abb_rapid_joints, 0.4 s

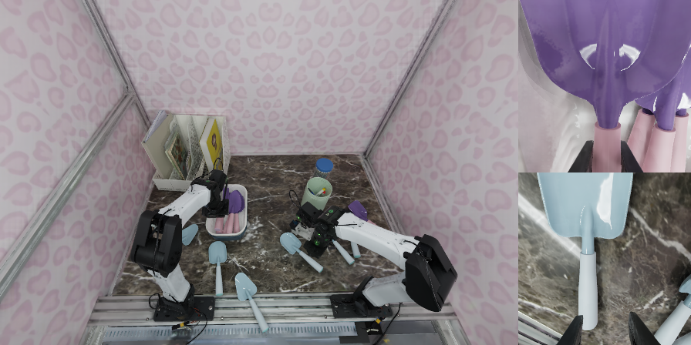R joints 39 81 53 -61 0 -7, 175 -161 74, 0 0 -100, 74 -68 0, 34. L joints -16 98 70 -52 -1 -17, 329 213 72, 14 -4 -99, 2 -100 4, 22. Camera -119 60 894, 64 -2 -77, -2 -100 1
T_ROB_R: MoveAbsJ [39.4,81.4,53.1,-61.3,0.4,-7.3], vmax, fine, tool0;
T_ROB_R: g_MoveTo 34.4;
T_ROB_L: MoveAbsJ [-16.4,98.5,70.0,-52.4,-0.6,-16.5], vmax, fine, tool0;
T_ROB_L: g_MoveTo 21.8;

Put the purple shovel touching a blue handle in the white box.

T_ROB_R: g_MoveTo 35.0;
T_ROB_L: MoveAbsJ [-16.7,98.3,69.9,-52.1,-0.3,-16.5], vmax, fine, tool0;
T_ROB_L: g_MoveTo 0.0;
